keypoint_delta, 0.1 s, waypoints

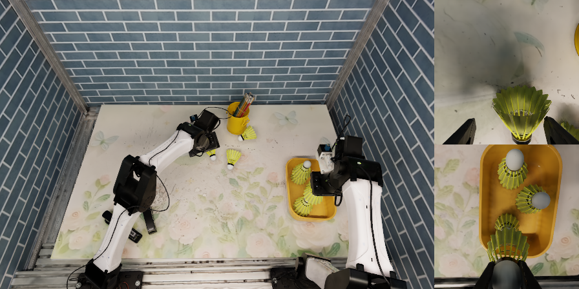R 323 730 345, 0 96 29, 100 0 1, 25. L -42 870 593, 10 89 44, 94 -22 24, 71. Camera 926, 1 82 57, 100 -1 0

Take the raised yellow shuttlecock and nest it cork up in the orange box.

R501540509505500501491500503 L512486474501497500511499504
